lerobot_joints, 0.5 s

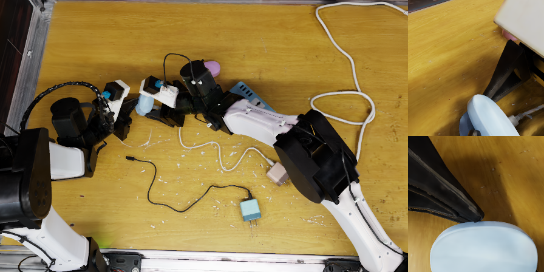R joints 44 150 106 11 -33 -19, 399 210 14, 12 88 -47, 99 -14 0, 56. L joints 8 108 29 52 41 22, 392 250 47, 75 -55 -37, -61 -79 -3, 0. Camera 49 59 793, 33 2 -95, 3 -100 -1
{"right_j1.pos": 43.6, "right_j2.pos": 149.6, "right_j3.pos": 106.0, "right_j4.pos": 11.0, "right_j5.pos": -32.8, "right_j6.pos": -19.2, "right_grip.pos": 59, "left_j1.pos": 8.2, "left_j2.pos": 108.3, "left_j3.pos": 28.6, "left_j4.pos": 51.9, "left_j5.pos": 41.0, "left_j6.pos": 21.6, "left_grip.pos": 0}

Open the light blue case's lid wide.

{"right_j1.pos": 43.9, "right_j2.pos": 149.6, "right_j3.pos": 105.9, "right_j4.pos": 11.1, "right_j5.pos": -32.7, "right_j6.pos": -19.1, "right_grip.pos": 55, "left_j1.pos": 9.8, "left_j2.pos": 104.9, "left_j3.pos": 29.9, "left_j4.pos": 44.2, "left_j5.pos": 43.2, "left_j6.pos": 22.4, "left_grip.pos": 0}
